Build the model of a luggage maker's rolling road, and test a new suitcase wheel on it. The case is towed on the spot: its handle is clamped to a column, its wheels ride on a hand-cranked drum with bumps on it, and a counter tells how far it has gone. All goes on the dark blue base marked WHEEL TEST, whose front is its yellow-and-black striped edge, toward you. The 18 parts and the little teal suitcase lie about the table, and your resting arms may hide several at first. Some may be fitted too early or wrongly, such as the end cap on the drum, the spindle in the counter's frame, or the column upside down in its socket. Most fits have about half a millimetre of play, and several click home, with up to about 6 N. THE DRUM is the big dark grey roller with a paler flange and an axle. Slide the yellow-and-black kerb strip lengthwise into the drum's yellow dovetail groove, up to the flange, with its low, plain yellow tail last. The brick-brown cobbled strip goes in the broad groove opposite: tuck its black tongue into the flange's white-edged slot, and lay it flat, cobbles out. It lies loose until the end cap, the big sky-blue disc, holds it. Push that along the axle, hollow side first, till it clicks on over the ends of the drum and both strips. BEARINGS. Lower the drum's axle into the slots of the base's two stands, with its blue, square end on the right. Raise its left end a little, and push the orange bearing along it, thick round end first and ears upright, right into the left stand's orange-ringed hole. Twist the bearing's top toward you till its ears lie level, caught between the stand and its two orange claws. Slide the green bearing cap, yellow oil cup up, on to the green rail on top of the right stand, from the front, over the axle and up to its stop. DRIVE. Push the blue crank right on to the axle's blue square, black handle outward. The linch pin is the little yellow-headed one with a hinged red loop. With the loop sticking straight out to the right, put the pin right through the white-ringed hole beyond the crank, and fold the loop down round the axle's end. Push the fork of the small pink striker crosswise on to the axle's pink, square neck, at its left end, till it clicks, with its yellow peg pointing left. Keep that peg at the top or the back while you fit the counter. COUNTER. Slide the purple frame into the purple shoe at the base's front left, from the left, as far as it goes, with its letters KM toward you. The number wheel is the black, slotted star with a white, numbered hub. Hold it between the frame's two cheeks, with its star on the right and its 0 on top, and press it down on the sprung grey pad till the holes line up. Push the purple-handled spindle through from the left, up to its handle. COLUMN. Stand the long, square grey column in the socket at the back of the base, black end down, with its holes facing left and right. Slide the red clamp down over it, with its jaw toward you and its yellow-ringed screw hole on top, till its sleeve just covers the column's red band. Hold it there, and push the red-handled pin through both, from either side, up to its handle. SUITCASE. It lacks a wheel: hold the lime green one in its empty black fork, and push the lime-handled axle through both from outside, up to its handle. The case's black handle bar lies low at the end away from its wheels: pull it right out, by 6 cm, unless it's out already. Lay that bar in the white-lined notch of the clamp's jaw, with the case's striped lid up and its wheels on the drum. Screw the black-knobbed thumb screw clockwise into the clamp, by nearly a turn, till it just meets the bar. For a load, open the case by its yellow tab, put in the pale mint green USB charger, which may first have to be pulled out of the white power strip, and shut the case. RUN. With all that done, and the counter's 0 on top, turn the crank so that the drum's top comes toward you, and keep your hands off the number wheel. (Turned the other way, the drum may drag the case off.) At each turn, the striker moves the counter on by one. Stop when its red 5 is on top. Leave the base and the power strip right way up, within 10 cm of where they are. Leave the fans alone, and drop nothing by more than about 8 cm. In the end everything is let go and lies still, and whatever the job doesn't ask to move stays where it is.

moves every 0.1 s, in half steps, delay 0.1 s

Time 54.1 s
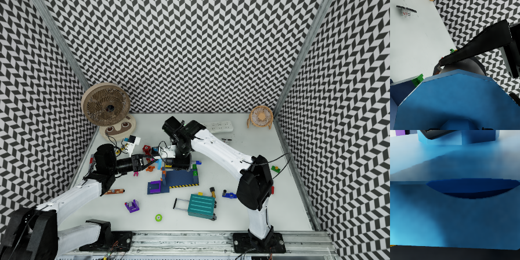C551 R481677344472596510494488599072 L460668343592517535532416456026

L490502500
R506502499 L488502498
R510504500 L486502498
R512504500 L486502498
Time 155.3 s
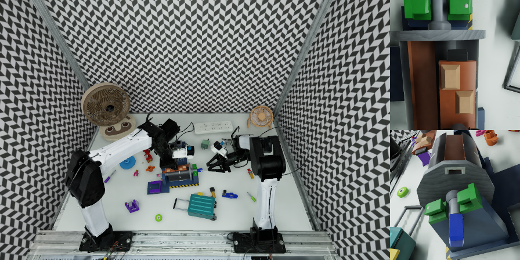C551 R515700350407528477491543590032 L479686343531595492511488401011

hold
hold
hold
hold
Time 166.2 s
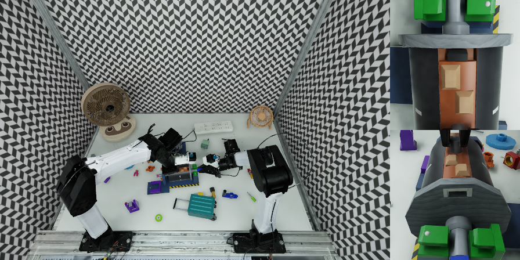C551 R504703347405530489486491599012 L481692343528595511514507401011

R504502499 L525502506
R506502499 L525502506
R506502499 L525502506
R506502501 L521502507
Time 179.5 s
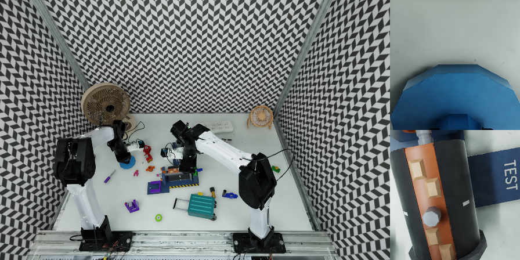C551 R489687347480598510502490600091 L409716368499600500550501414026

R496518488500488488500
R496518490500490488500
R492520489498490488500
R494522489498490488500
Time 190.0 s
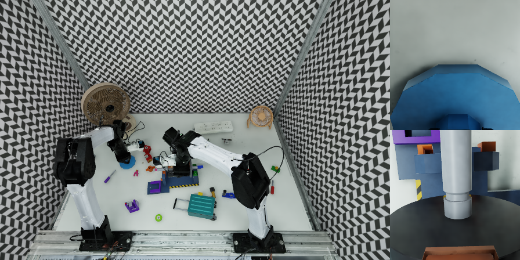C551 R481692343475597506490491599072 L409716368500600500550501414026

R491488509501498518490
R489486510501498520490
R489486508501498520490
R489484510501498520490
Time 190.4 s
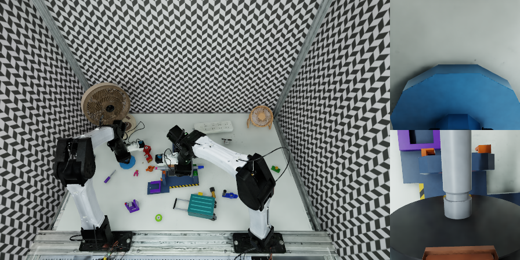C551 R481690343468595505491492599072 L409716368500600500550501414026

R487484510501498520490
R487486510503498520490
R489492510504498516490
R489496510504498512490
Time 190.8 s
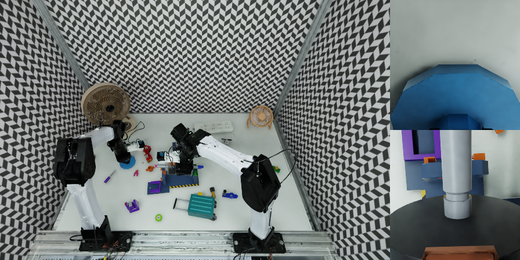C551 R481687343461592504492493599072 L409716368500600500550501414026

R487500510503498508490
R490502512503498506490
R490502512505498505490
R492502511505498503490
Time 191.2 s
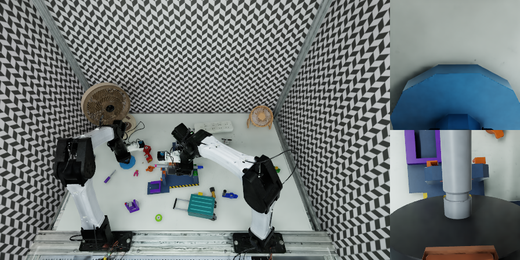C551 R481686343459591504492493599072 L409716368500600500550501414026

R494504511
R495506507
R497506505
R498506502
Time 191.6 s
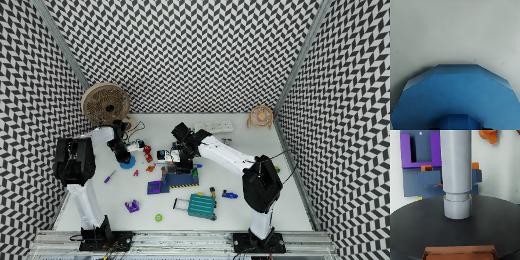C551 R480686344457590505492490599072 L409716368500600500550501414026

R500508500
R500508500
R500508500
R500508500
R500508500
R500508500
R500506500
R500506500
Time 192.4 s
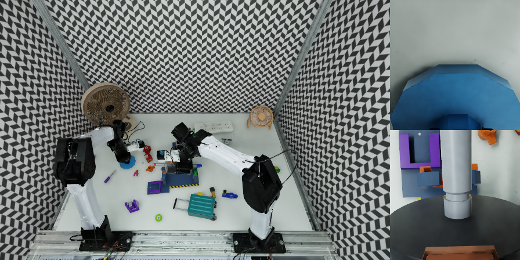C551 R480686344457590505491490599072 L409716368500600500550501414026

hold
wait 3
L502476498
L504454497500500498490
L520434487500498484490
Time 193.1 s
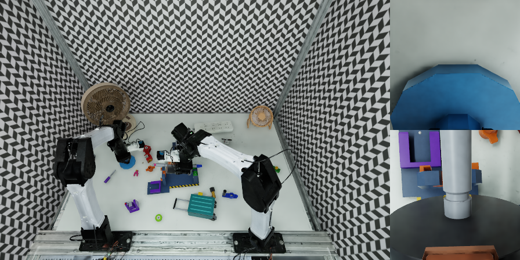C551 R480687344457590505491490599072 L409716367499600500550500414026

L539414480501496469490
L559400477505492455490
L569392473506490446490
L574392470505488443490
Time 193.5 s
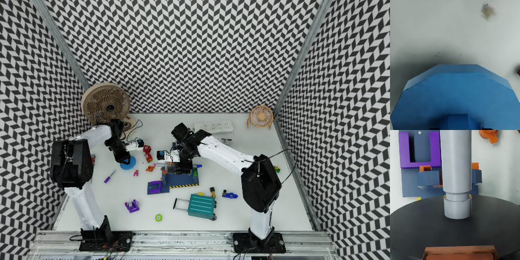C551 R480687344457590505491490599072 L413709363510599497551492414026

L580394465503488441490
L579396463503488439490
L579398459502488437490
L574406456500488435490
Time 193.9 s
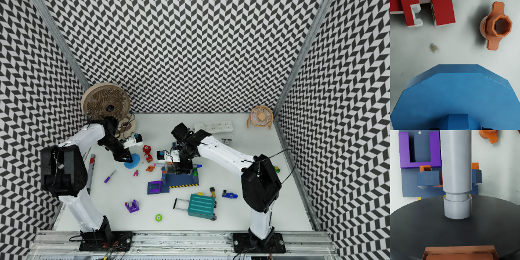C551 R480687344457590505491490599072 L422697359534594499552480417026

L572410456500488435490
L569416461500488435490
L567416463502488435490
L564420468504488435490
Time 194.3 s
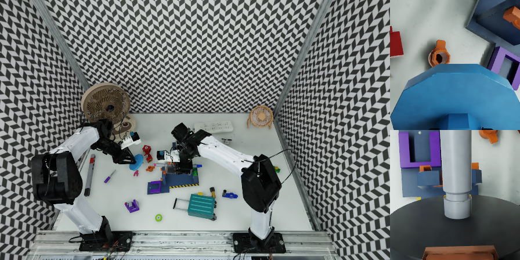C551 R480687344457590505491490599072 L430689352557582499549465420026

L560424470506488434490
L557428473506488434490
L553432478508488434490
L548436484511488438490
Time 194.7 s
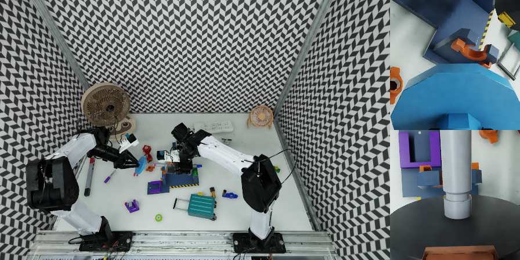C551 R480687344457590505491491599072 L437685345576565500543450425026

L545438489513488441490
L541438494516488445490
L538440496516488449490
L537444502516490457490
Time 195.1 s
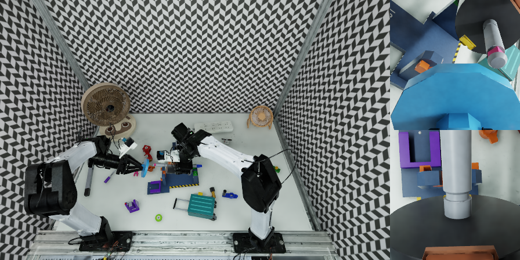C551 R480687344457590505491491599072 L442683340589546504534440428026

L535448507515494465490
L532452511514496472490
L530454510512498476490
L528460510511498480490
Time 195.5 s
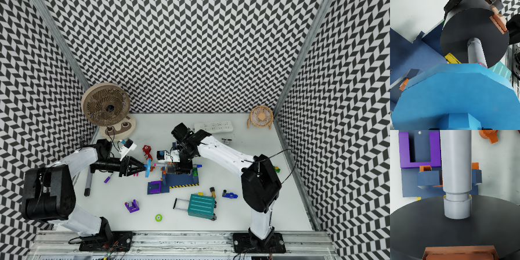C551 R480687344457590505491491599072 L446681340593535508530437428026

L526462510512498484490
L528462510512500486490
L524462510512500486490
L520462509512502486490
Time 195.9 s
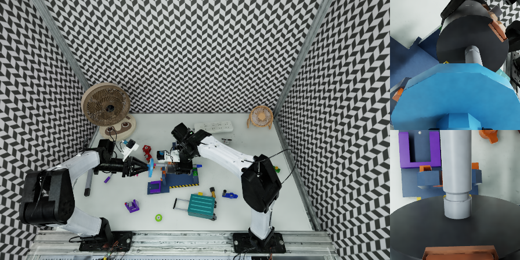C551 R480687344457590505491491599072 L449682340594533510530437429026

L513462508512502486490
L511460504512502488490
L510462502510502488490
L510462500510504488490
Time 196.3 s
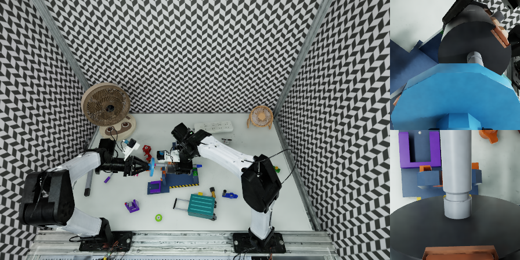C551 R480687344457590505491491599072 L450681341594533511530437429026

L510462500510504488490
L508466501511504490490
L504474501509502493490
L503482504507502495490
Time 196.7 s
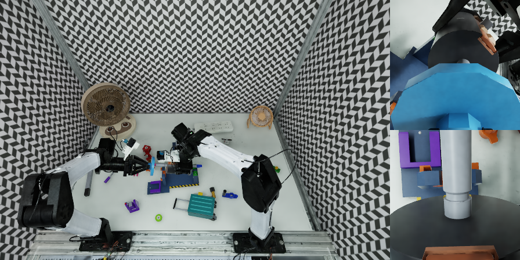C551 R480687344457590505491491599072 L451679341595529510527437427026

L501490506
L501496506
hold
L500504500
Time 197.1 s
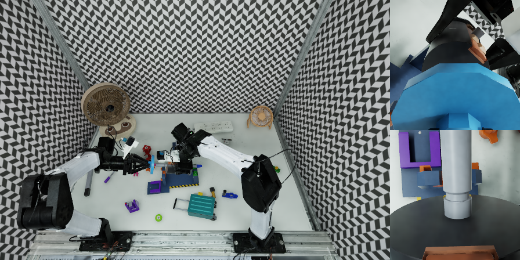C551 R480687344457590505491491599072 L451676341596527511525439425026

L498504500
L498504500
L498504500
L498504500
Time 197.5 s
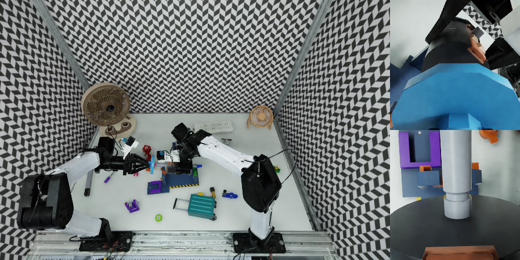C551 R480687344457590505491491599072 L451676341596527511525440424026

L498504500
L498504500
L498504500
L500504500
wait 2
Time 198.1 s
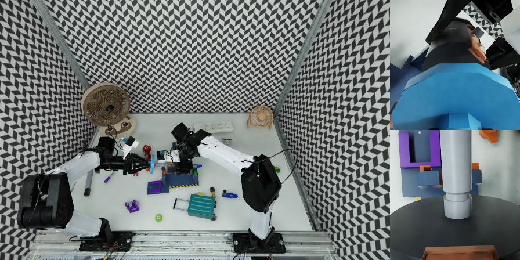C551 R480687344457590505491491599072 L451676341596527510525440424026

hold
L502504498
L504506497
L506506497
L510506496
L509506495
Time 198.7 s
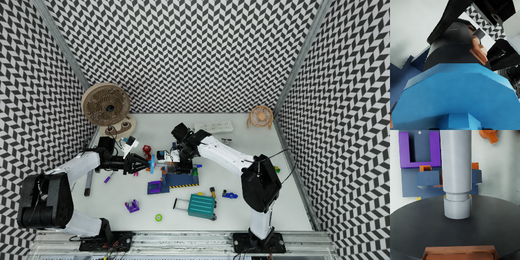C551 R480687344457590505491491599072 L451676342596527511525438425027

L505504495
L503502495
L501502496
L501502496
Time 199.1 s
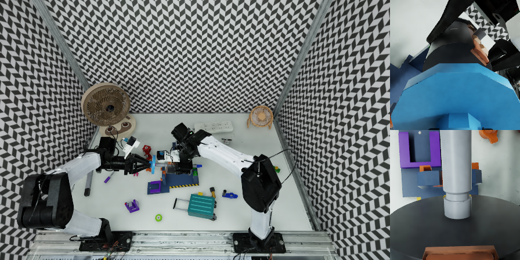C551 R480687344457590505491491599072 L452677342596526510525437426027

L501500496
hold
hold
hold
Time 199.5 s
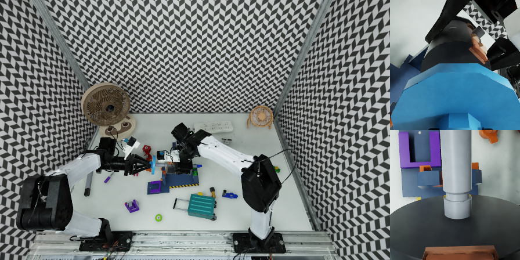C551 R480687344457590505491491599072 L452677341596527511525439425027

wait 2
L502502502
L503502504
L505502503
L507502503
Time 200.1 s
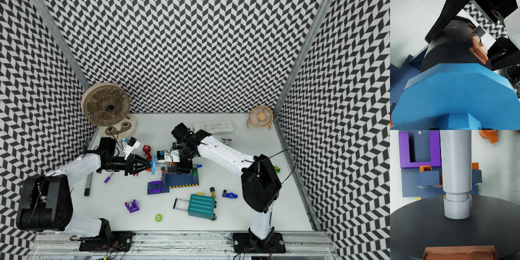C551 R480687344457590505491491599072 L452677341596527511525439425027

L511504504
L513504504
L511502504
L505500505
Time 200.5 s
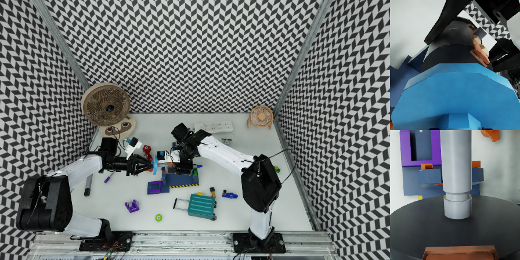C551 R480687344458591504491491599072 L454678341596527510525439425027

L501500504
R498498502
hold
hold
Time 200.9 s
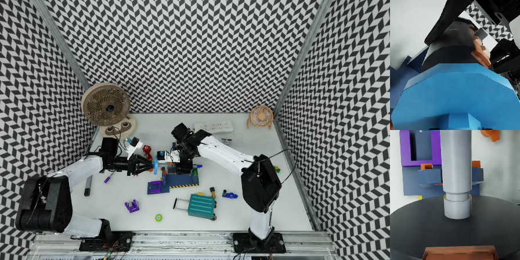C551 R480687344458591505491491599072 L455678341596527510525438425027

R494496499501498504490 L504502501
R489492496 L508504499
R489492496 L508504499
R487490496501496504490 L510504498
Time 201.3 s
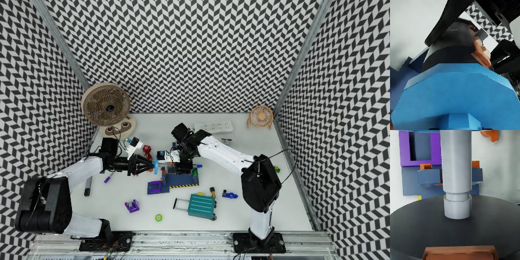C551 R480687344458591505491491599072 L455678341596527511526439425027

R486488498503496506490 L510504498500502502490
R484488499503496508490 L512502498
R482486499503496508490 L512502498
R482486499501496508490 L512500498
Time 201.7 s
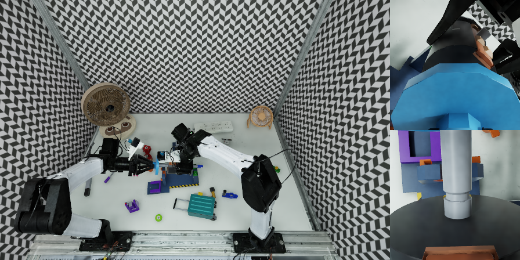C551 R481687344459591505492491599072 L456679342595528512527439425027

R479486497502496510490 L512500498
R478484499502496510490 L510498498
R477484497502496510490 L508498497
R477484497502496510490 L508498497
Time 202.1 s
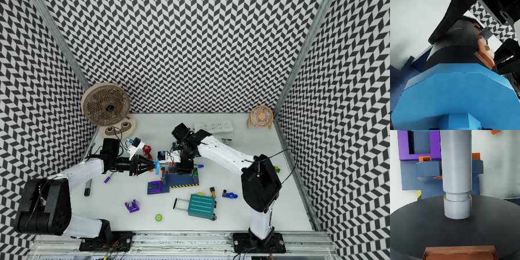C551 R481687344460592505492491599072 L456679342595528512527439426026

R477486497502496510490 L508498497
R480486499502496510490 L508498497
R480486499502496510490 L505498495
R480486499502496510490 L505500495
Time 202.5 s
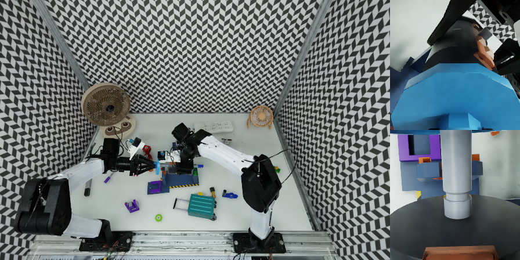C551 R481687344460591505492491599072 L456679342595528512527440425026

R482488499502496510490 L505500495
R480488499502496510490 L500500498
R480488499502496510490 L494500501500500498490
R482488499502496510490 L490500502
R482488499502496510490 L488500502499500496490
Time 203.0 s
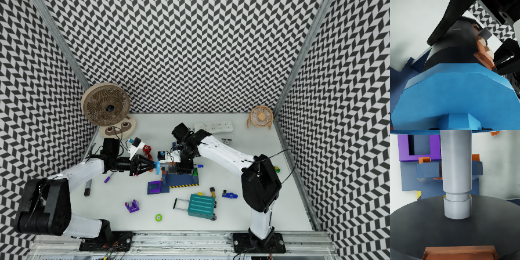C551 R481687344460591505492491599072 L456679342595528512527440425026

R482488499501496508490 L486498500499502494490
R484490499501498508490 L492502501497502494490
R488490500 L498504500495502497490
R494494499 L500508502
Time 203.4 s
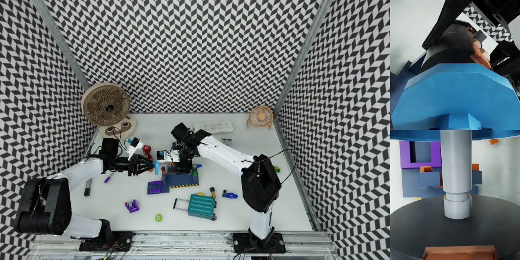C551 R479686344457590505491490599072 L456678341596525511524441423026

R500496500 L498510502
L498510502
L498510502
L498510502
L498510502
L498510502
L498510502
R498496498 L494504501495498505490
R496496499500498502490 L490502500495496507490
R496494499 L486498498495496509490
R494494499 L491500497497496507490
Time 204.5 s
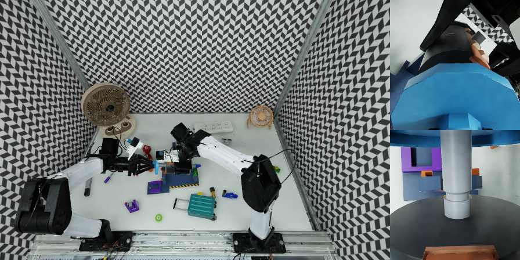C551 R478686344456590505490490599072 L456677341596525511524440424026

R492492499503498504490 L498502498497498507490
R492492499 L502506498497498505490
R492492499505498503490 L504510499495498505490
R492492499 L504510499497500505490
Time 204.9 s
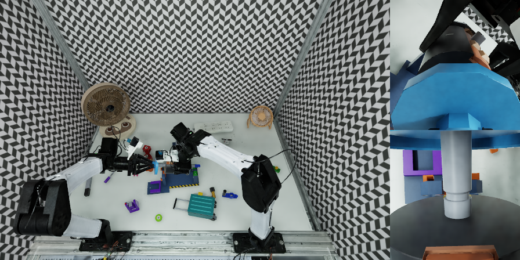C551 R478686344455589504490490599072 L455677341596526511525440424026

R492492499 L506510499
R494492499 L504510499
R496494501 L502510500
R496494501 L500510500
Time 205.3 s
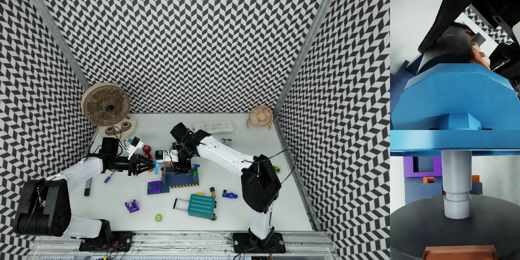C551 R477685344454589504490490599072 L456677341596526510525440424027

R494494501 L500510500
R494494501 L500510500
R496494501 L500510500
R496494501 L500510500
R496494501 L500510500
R488486498503496506490 L499506496497498507490
R479480495504496510490 L497502492495496509490
R473472494506494511490 L499504492495498509490
R469468493506492515490 L505506491493500507490
R473470494504494514490 L505508493493500505490
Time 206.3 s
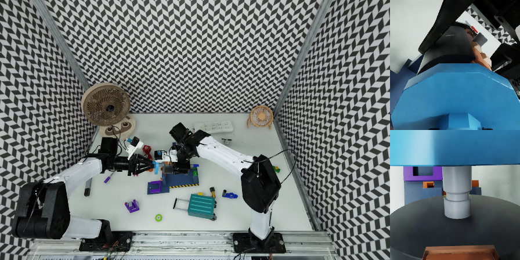C551 R476685344453588505489489599072 L456676341595528512527441424027

R471466494504494514490 L507510493493500505490
R469464495504492516490 L511510492495502505490
R473468496504494514490 L509510495495502505490
R479472497504494512490 L509510495
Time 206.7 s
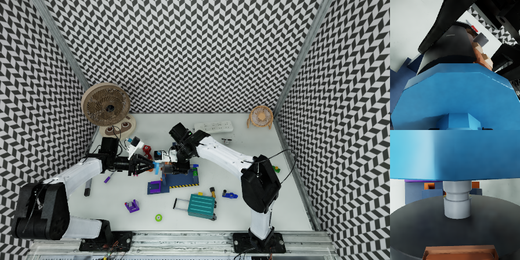C551 R476685344453588505489489599072 L456676341595529512527441424027

R484478499504496510490 L508510497496500503490
R488482500501498508490 L506508497
R490484502501498508490 L506508497
R490484502501498508490 L504508497
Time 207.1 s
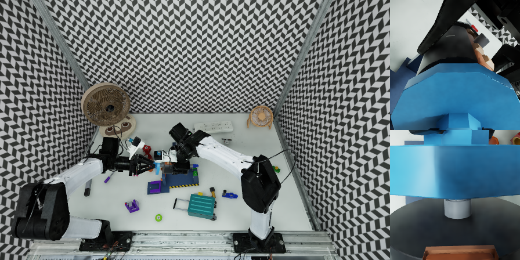C551 R476685343453588505489489599072 L457676341595529511528440425027

R490484500501498508490 L504508497
R490484500501498506490 L504508497
R490484500501498506490 L503508495
R490484500501498506490 L501508496
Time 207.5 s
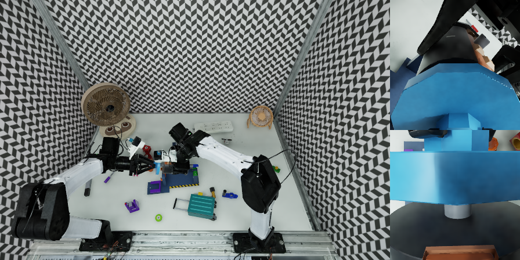C551 R476685344453588505489489599072 L457676341595529511528440425027

R492484499501498506490 L501508496
R492484499501498506490 L501508496
R492486499501498506490 L501508496
R488484498503496506490 L508508497
R485484496503496508490 L514508498
R483484497503496508490 L518508497498500502490
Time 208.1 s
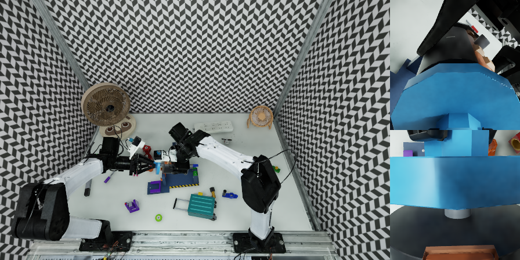C551 R476684344453588505489489599072 L457676341595529512528440425027

R485486496503496508490 L520510497
R485486496503496506490 L522512499501500504490
R485486496503496506490 L518510497
R486486498503496506490 L518510499
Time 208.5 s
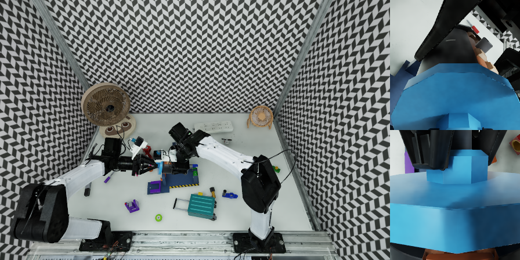C551 R475684343452588504489489599072 L460677341595530512528441424027

R486488498503496506490 L518512499499496504490
R490490500505498505490 L516512501
R484484500505496507490 L516512501
R480480501507496509490 L512512500
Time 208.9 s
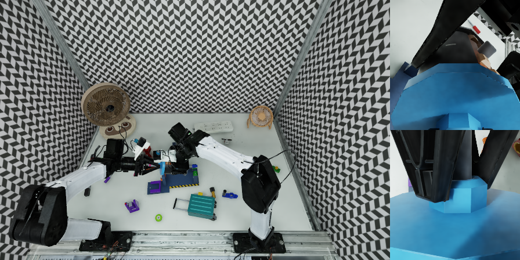C551 R475684343452588504489490599072 L462677341594531513529442424027

R478476499508494511490 L512512498498500502490
R476474500508492513490 L512512496
R469470499508492515490 L512512496
R465464497509490517490 L511514494496504503490
